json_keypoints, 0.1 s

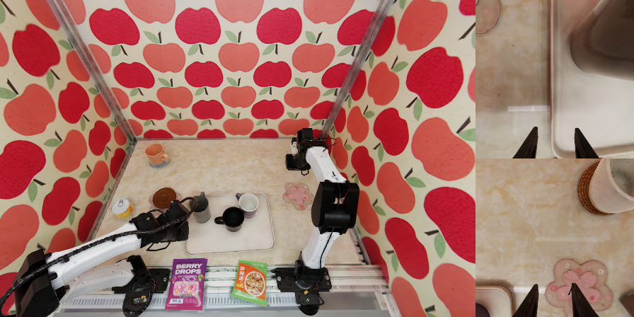R 430 -313 133, 36 6 -93, 1 -100 -6, 35. L 155 163 64, 31 -14 -94, 5 -98 16, 36. Camera -126 -50 868, 64 -1 -77, -1 -100 1
{"right": {"points": [387.3, -319.8, 245.1, 430.1, -285.0, 135.0, 430.4, -340.3, 131.5]}, "left": {"points": [118.2, 180.2, 177.2, 156.4, 135.9, 68.8, 153.4, 190.9, 59.6]}}

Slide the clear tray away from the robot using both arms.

{"right": {"points": [332.4, -300.0, 249.7, 378.9, -262.1, 142.1, 379.3, -317.7, 137.2]}, "left": {"points": [118.0, 180.4, 177.0, 156.3, 136.1, 68.6, 153.3, 191.1, 59.4]}}
